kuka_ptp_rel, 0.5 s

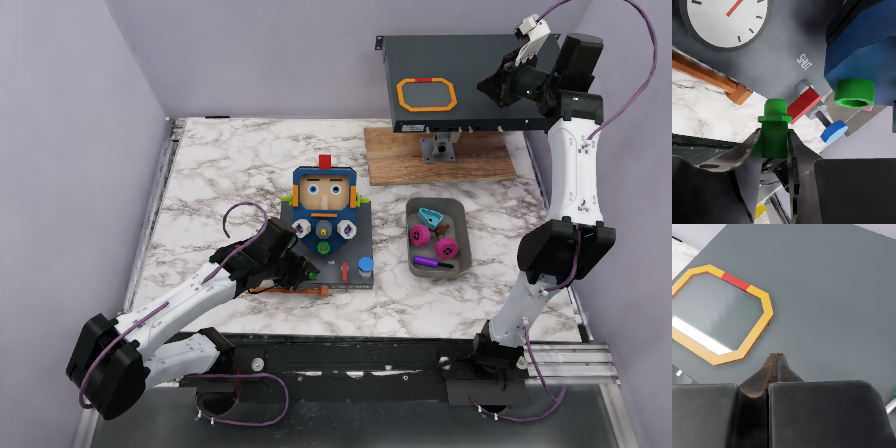R joints -11 109 122 -35 -43 -15, 518 -290 372, 79 55 -28, 57 -82 -2, 0. L joints -40 62 39 -34 4 -96, 187 96 109, 37 -38 -84, 71 -47 53, 19. Camera -164 42 956, 49 -1 -87, -1 -100 1

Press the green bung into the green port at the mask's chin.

L: PTP_REL {A1 -0.07, A2 -0.83, A3 1.51, A4 1.75, A5 0.05, A6 -0.80}
L: GRIP(5.5)
